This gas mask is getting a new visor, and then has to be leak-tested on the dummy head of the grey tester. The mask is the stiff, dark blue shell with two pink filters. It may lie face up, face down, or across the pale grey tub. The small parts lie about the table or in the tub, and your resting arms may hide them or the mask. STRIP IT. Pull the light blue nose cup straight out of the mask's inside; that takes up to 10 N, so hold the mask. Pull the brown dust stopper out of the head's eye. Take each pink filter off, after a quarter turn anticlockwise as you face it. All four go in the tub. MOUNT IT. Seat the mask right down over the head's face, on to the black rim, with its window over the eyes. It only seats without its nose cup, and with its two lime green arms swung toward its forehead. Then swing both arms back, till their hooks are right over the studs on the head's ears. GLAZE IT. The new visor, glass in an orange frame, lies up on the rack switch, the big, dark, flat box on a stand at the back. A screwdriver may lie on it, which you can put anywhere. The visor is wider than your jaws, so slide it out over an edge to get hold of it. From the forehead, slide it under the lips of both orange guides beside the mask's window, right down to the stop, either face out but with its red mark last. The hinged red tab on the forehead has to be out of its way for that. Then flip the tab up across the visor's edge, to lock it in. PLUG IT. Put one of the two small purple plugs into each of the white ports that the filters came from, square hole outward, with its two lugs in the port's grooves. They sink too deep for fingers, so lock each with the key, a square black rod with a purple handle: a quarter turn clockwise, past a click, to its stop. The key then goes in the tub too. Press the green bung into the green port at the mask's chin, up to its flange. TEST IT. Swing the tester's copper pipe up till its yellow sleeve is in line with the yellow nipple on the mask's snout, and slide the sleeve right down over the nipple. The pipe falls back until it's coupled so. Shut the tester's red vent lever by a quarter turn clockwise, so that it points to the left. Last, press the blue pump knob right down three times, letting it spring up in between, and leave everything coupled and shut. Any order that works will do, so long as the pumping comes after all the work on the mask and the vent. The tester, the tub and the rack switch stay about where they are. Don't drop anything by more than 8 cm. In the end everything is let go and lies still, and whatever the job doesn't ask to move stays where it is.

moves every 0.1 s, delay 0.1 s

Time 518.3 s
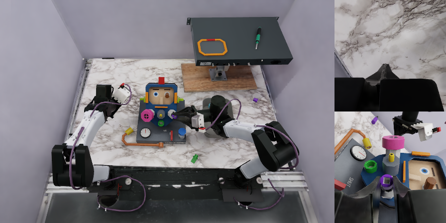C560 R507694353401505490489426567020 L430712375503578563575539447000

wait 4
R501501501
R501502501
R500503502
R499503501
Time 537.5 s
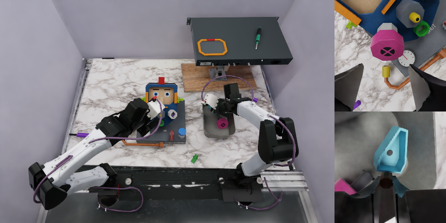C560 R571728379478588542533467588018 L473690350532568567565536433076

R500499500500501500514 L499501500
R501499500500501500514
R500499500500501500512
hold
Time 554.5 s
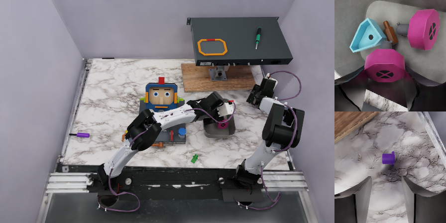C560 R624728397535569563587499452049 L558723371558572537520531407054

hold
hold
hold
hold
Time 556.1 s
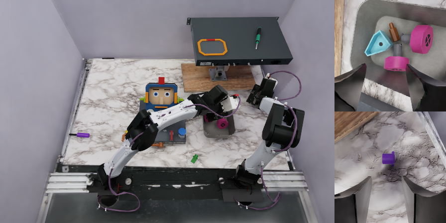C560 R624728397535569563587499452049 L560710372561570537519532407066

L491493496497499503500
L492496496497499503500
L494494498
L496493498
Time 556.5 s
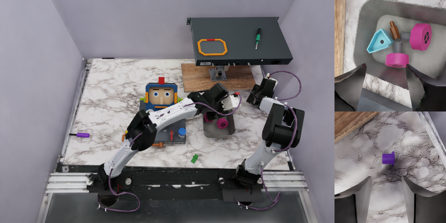C560 R624728397535569563587499452049 L559708371560572536519531407066

L497492499
L498494500
L499495500
L499496501
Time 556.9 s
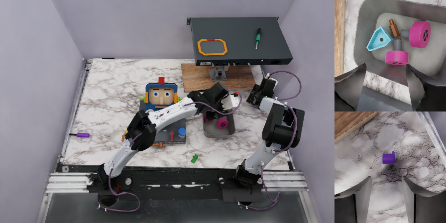C560 R624728397535569563587499452049 L558707371559573535518530406066

L500497501
L500497501
L500497501
L500498501
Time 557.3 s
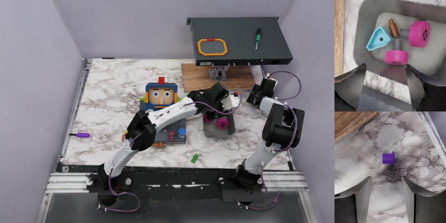C560 R624728397535569563588499452049 L558707371559573535519530406066

L500498501
L500497501
L500498501
L500498501
L500498501
L500498501
L500498501
R505504506500503500500 L500498501
R509508511501505500500 L500498501
R510508512501506500500 L500498501
R512511516501505500500 L500498501
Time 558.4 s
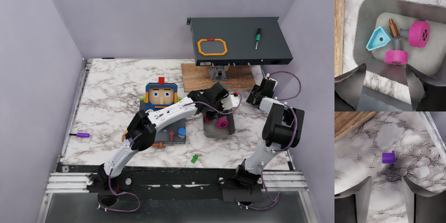C560 R624730397535570562587500451049 L558707371559573535519530406066

R513508519502504499500
R514504521504503498500
R513501519504503498500
R513500517504503497500
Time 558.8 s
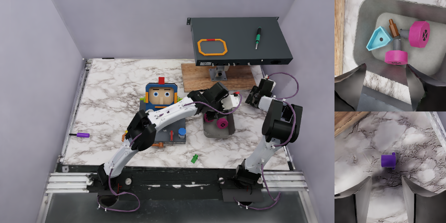C560 R625735398535572560587500450049 L558707371559573535519530406066

R513499518505503497500
R514500518505503497500
R515501518504503498500
R515501518504503498500
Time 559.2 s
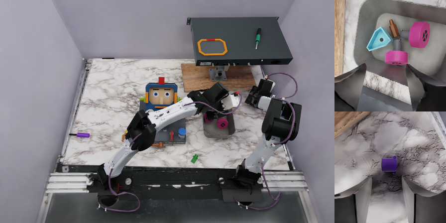C560 R625736399535572560587500450049 L559707371559573535519530406066

R514500516504503498500
R512500512503503498500
R511500510503503498500
R511500509502503498500
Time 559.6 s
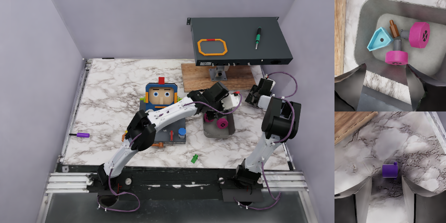C560 R626736401535571561586500450049 L559706371559572535519530406066

R511500509502503498500
R511500509502503498500
R510500508502502499500
R507501504
R504501501
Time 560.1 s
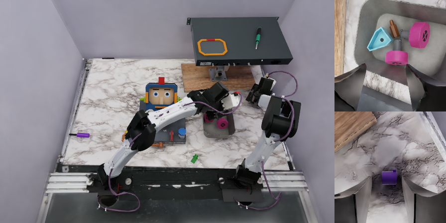C560 R628736404537570561586500449049 L559706371559572535519530406066

hold
hold
R499501499500500500460
R499501499500500500460
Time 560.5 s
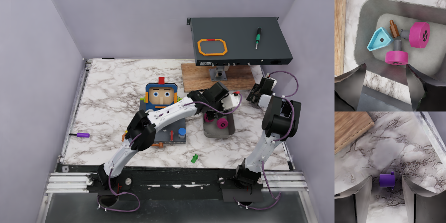C560 R629736404538569562585500448045 L559706371559572535519530407066

R499501499500500500469
R498501499500500500488
R499501499500500500488
R499501499500500500488
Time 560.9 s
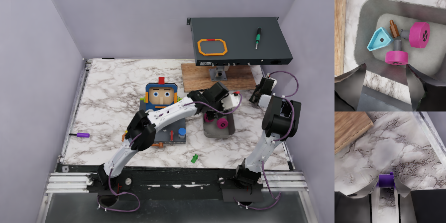C560 R629736404538569561585500448022 L559706371559572535519530407066

hold
hold
hold
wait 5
R499501499
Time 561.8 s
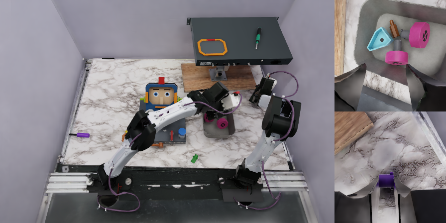C560 R629736404538569562585500447022 L559706371559572535519530406066

R499501499
R499501499
R499501499
R499501499
R495490491
R492478483
R495476468499504500490
R500474458499508500490
R505474463501510500490
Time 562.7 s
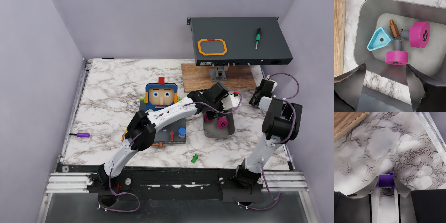C560 R628735398539570560584499446022 L559706371559573535519530406066

R508479462502511500490
R513484458501513500490
R513488458501513499490
R513487457501513499490
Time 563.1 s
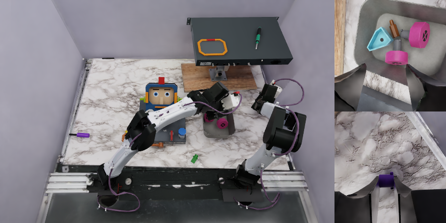C560 R628731386544571556579499439022 L559706371559573535519530406066

R513487458502513499490
R511488463502511499490
R512490461501512499490
R510492460501512499490
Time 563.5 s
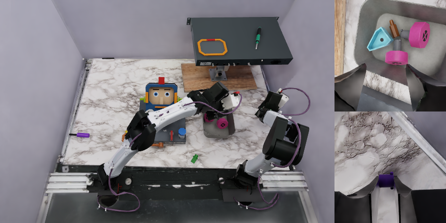C560 R631729373550570551572499430022 L559706371559573535519530406066

R508494466501510499490
R508496461501511499490
R509496461501511499490
R508496468501509499490
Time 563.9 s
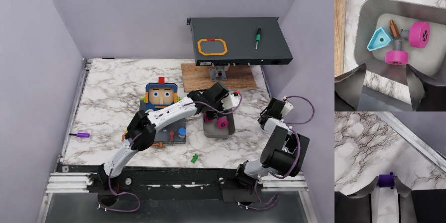C560 R632729362555570546564499424022 L559706371559573535519530406066

R508496466501510499490
R507497465501510499490
R505499469500508500490
R506499468500508500490
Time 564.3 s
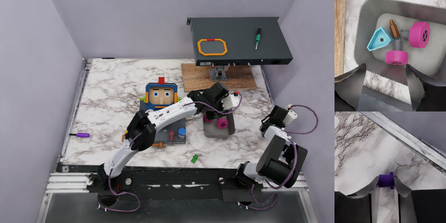C560 R634730352560569541557500418022 L559706371559573535519530406066

R506499473500507500490
R504501472500507500490
R502501478499505500490
R501503485499503500490
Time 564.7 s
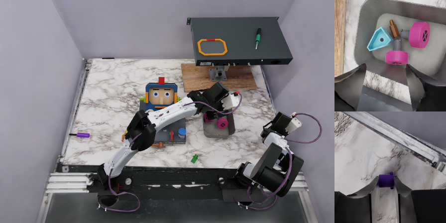C560 R635730343563569536550500414022 L559706371559573535519530406066

R502506490
R502508492500502500490
R503505495
R504503500
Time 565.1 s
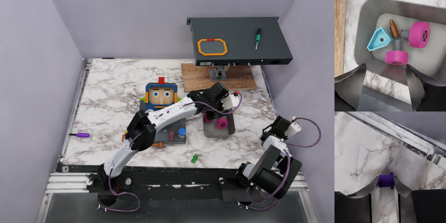C560 R635733339563571533548498412022 L558706371559573535519530406066

R505503503
R505504503
R505503504
R506499504502500498490
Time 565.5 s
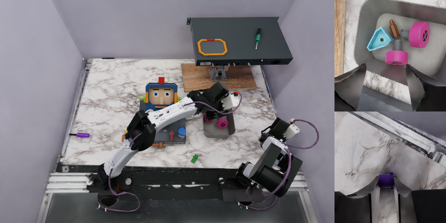C560 R634736339563571533548498412022 L558706371559573535519530406066

R505498503
R504498502
R503499501
R503499501
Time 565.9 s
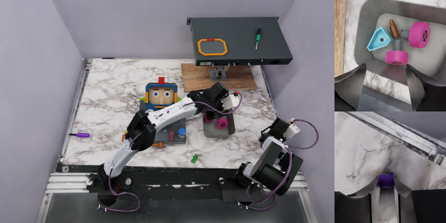C560 R635736340563570534548499412022 L558706371559573535519530406066

R503499501
R502499500
hold
hold
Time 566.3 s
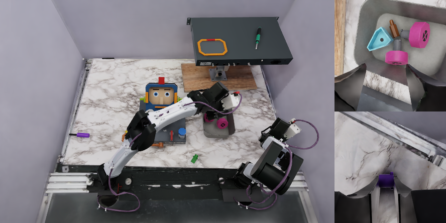C560 R636736339564569534547499412022 L558706371559573535519530406066

hold
hold
hold
hold
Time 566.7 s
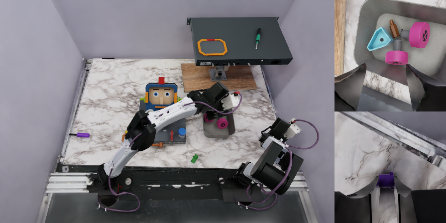C560 R636736339564569534548499412022 L558706371559573535519530406066

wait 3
R500499501501500500528 L488492496502496500484
R500499501501500500528 L477484491503491499484
R500499501501501500525 L466474488504487498487
L478466493505488495500
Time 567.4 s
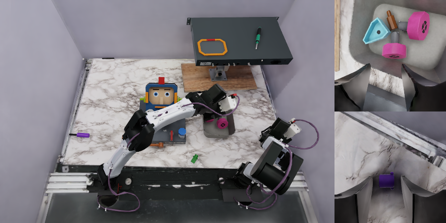C560 R636736340564569534548499412048 L553708369555575536520529407052

L481459494507487493500
R500499500 L481464492507486493500
L471474486505484497500
L478481489504487498500
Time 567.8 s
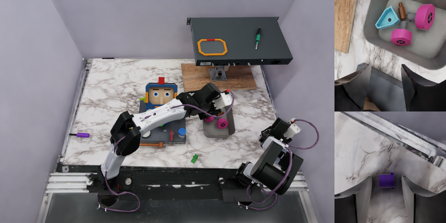C560 R636736340564569534548499412049 L545698366554571545532532411051

R499493500 L477477491505485497500
R499489499 L472478491505484497500
R498484498 L464479488505481498500
R498488498 L473482491505485498500
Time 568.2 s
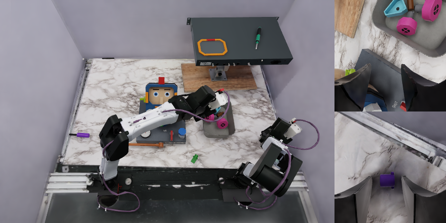C560 R636734340564568535548501412049 L536692363550568554543535417051

R498487499 L472480491505484497500
R499486499 L467484491505482498500
R499483498 L461488489504480500500
R499481500494496501500 L457485488505479499500
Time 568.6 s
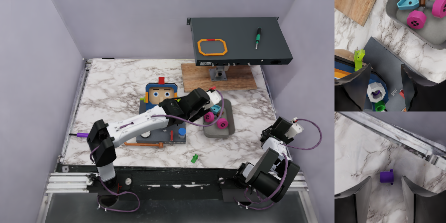C560 R635731339564568535547501412049 L528685360544564563555536425051

R498483501490491503500 L454483488505478499500
R497487502487488504500 L455486489505478500500
R495491502484485505500 L453489489505477500500
R492495501482482506500 L452492489505476501500
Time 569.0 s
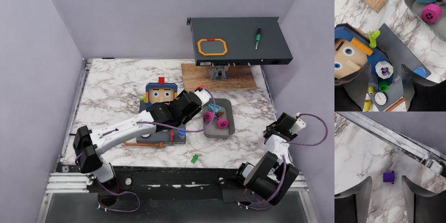C560 R636725341563569536552498414049 L516678356536559573569536437051

R492497500482483506500 L454496490504478502500
R492497500482482506500 L452495490505477502500
R492496501482481507500 L451494491506476502500
R492497501483482506500 L455497491505478502500
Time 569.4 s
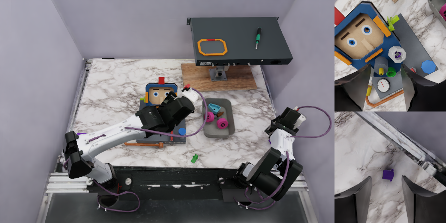C560 R636723342555576534562489423049 L504675353523555580580536452051

R492497501483481507500 L452497491505477502500
R491497500483480507500 L450498491506476502500
R491498500484482506500 L454500492505478503500
R491498501483481506500 L452500491506477503500
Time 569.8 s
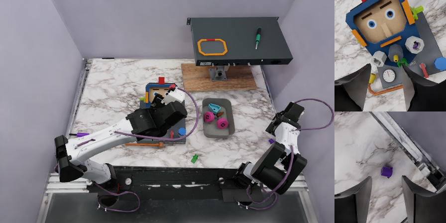C560 R635721343547582531573483434049 L492672350509552585589534469051

R490498501482480507500 L450501492506475503500
R491498500484482506500 L455503493506478504500
R491498500484481507500 L452503493507477505500
R490499499483480507500 L449503493507476505500
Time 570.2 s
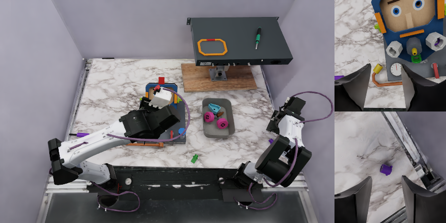C560 R635720344540588527582478448049 L481672348495550587594532488051

R491500500484483507500 L455502494507479505500
R491501500483481507500 L451503495507478505500
R490501499482480507500 L447504496508476505500
R490501498484483507500 L453503497507479506500
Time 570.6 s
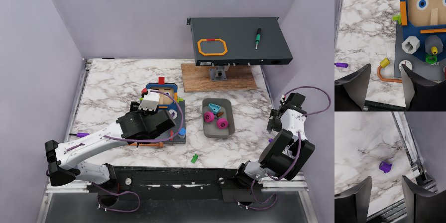C560 R634720345533592521590476463049 L471674346481548586595530505051

R491501499484482507500 L451504498508478506500
R490502498483481507500 L450505497509477506500
R491501498485483507500 L455504498508480506500
R491502499483482507500 L453505498508479506500
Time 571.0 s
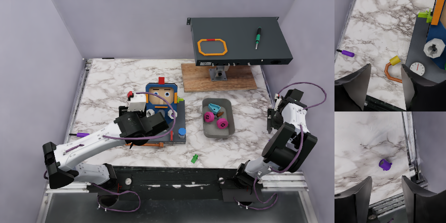C560 R633720346527595514595476479049 L459677344464546581593527525051

R491503497482481507500 L452505499508479506500
R492503497484483507500 L458504500508482507500
R492504496483482507500 L456506500507481507500
R492504494481481507500 L457508500508481507500
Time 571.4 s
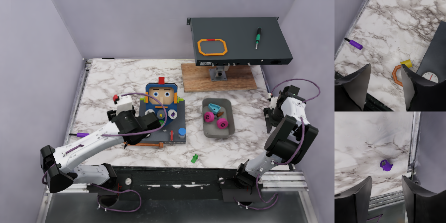C560 R632721348522597506598479496049 L448681344450544574586522545051

R493502496483483506500 L461507500506483508500
R493504496482482506500 L459509501506482508500
R493504494481482506500 L460510502507483507500
R494503493482484505500 L464510502506485507500
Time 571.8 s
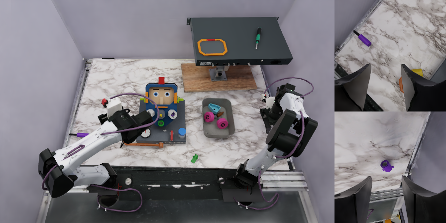C560 R631723349517598498598483512049 L437686344437543565576519562051

R494505494481483506500 L463512503507484506500
R494505493481482506500 L465513506507484506500
R495504493482483506500 L468513506506485507500
R494506493481482506500 L466516506505484507500
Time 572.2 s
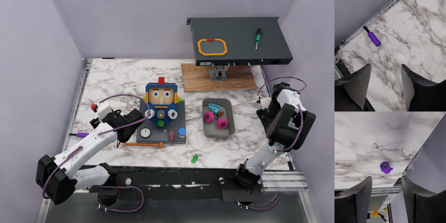C560 R631726350515598488596489527049 L426693343426542553563515576051

R494507493481482506500 L467518507505485507500
R494506493481483506500 L468518506504486507500
R495503492485487505500 L466520506503485507500
R496498490488491504500 L468521508504485507500
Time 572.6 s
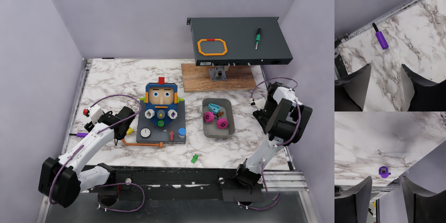C560 R630729352514597480591495540049 L417701344418541540548510587051

R497495490491494503500 L468522508503485507500
R497494491492496503500 L468526508501485507500
R496495491492496503500 L469528509501485506500
R496495491493497503500 L471529508501486506500
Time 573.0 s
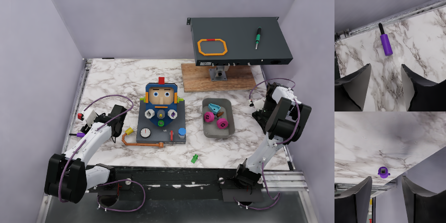C560 R630729351514596478590497544049 L408709345413541528533506594051

R496496491493497502500 L478521506500490506500
R496498492494498502500 L483517505500492505500
R497499494495499502500 L484514505500493505500
R498500497 L487511501498494505500
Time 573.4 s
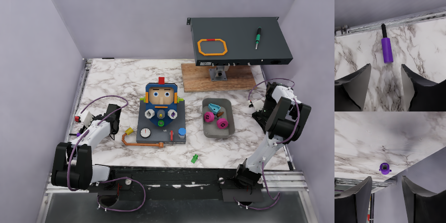C560 R630728350513596474589500546049 L402717348411540519522501598051

L486513498496494505500
L488512498496495505500
L487513497496494505500
L489510495495495505500
